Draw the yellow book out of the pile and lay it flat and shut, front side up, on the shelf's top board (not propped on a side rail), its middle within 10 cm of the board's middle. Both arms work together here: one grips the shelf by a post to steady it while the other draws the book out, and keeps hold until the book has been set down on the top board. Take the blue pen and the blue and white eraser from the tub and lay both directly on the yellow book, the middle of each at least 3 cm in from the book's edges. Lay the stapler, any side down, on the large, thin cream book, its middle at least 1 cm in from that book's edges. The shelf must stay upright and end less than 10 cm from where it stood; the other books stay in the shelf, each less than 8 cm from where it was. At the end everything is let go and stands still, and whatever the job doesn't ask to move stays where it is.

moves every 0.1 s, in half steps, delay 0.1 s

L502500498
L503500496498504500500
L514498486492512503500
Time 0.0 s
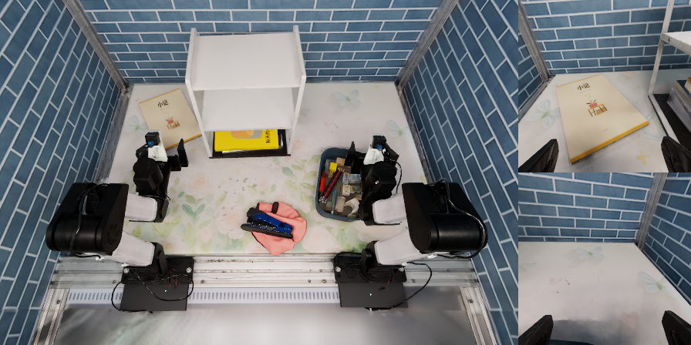C562 R584678373518517597598486484093 L423677377494516598600504505092

L523496475488518503500
L535492459483530506500
L546504448473538509500
L555520439463546513500
L563534434455550513500
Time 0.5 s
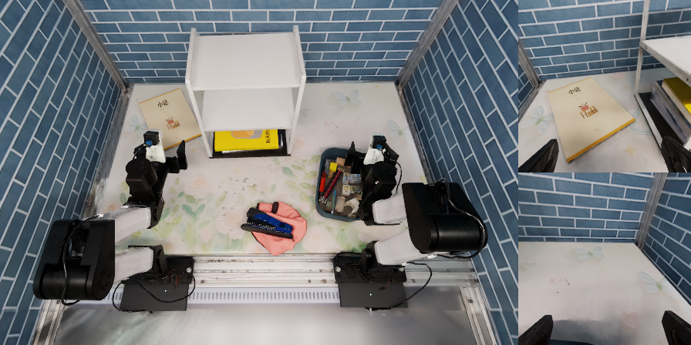C562 R584678373518517597598486484093 L428670371506519598600506493092

L568536431449554514500
L572528429449558514500
L579520418449564514500
L581520408447568514500
L590522398448572520500
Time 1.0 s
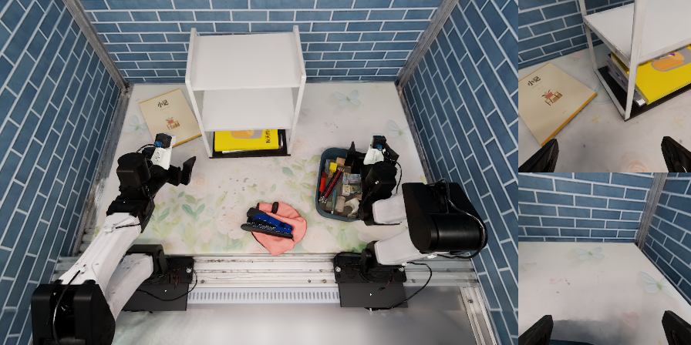C562 R584678373518517597598486484093 L438670362529539587593509465092

L600522391449576524500
L611524388456582534500
L612528390463582541500
L610532394470582548494
L605530401478580555494
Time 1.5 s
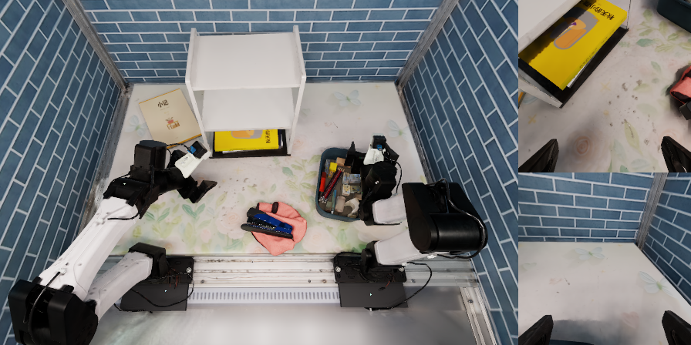C562 R584678373518517597598486484093 L461673343555569547559507420091

L598528412485578558494
L593524420491576560500
L588522425493574557500
L586520427493574557500
L573518435494568553495
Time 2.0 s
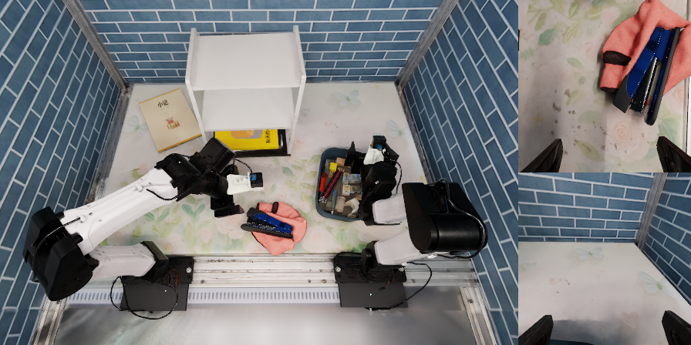C562 R584678373518517597598486484093 L487678326544589510504509400084

L561516440494562549495
L531512454495546539500
L512508464496534531500
L491502477496520521500
L484498486496510515500
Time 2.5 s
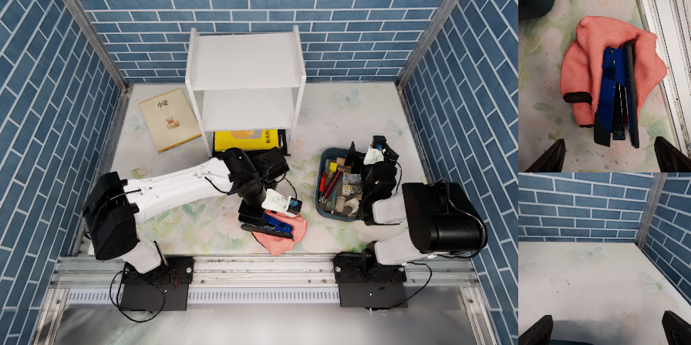C562 R584678373518517597598486484093 L501681317524597497468504405080

L485498490497506510500
L489498491497504508500
L491498493497504506500
L493498493497504506500
L495498493
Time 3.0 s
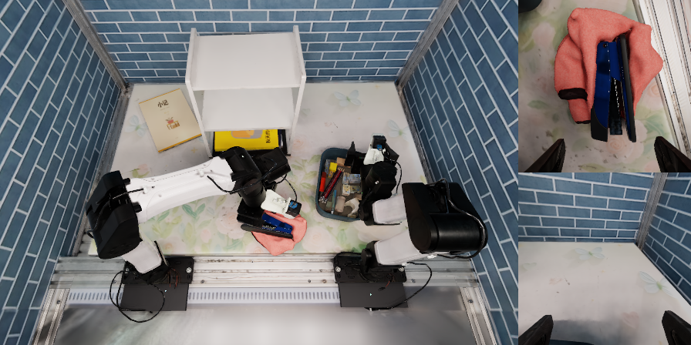C562 R584678373518517597598486484093 L500681316520598496466503406080

L495500495
L498500496
hold
hold
hold
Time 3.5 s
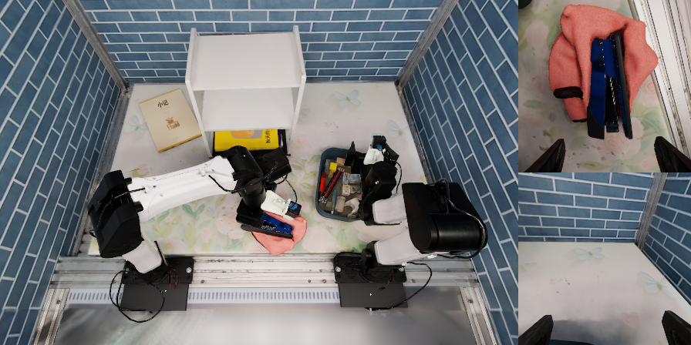C562 R584678373518517597598486484093 L499681315518598494465501406080

hold
L504506500
L506514497
L515542494
L523568489500502500500
L525592487
L527600489500500500500
L526586495
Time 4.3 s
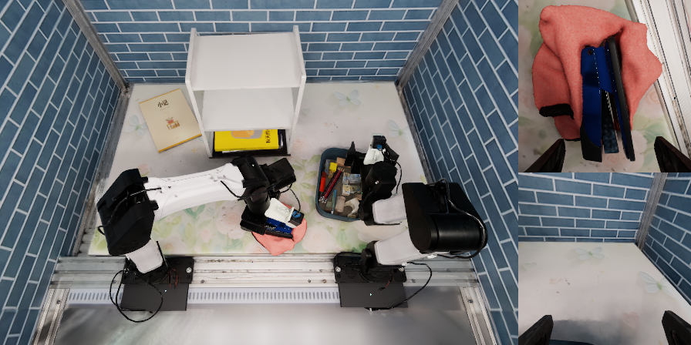C562 R584678373518517597598486484093 L501690313515599492461499408080

L524572501503496494500
L519552504503496494500
L512540503503494494500
L506526501502494496500
L502518500
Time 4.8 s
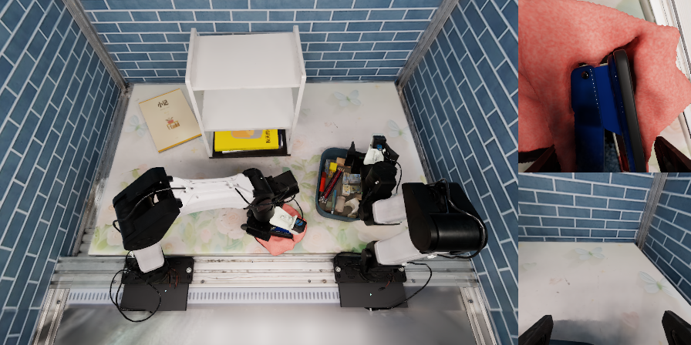C562 R584678373518517597598486484093 L505701312517598493460500408080

L498514500500496500493
L496514498500496502493
L494514499500496502486
L494512499500496502486
L494512499500496502486
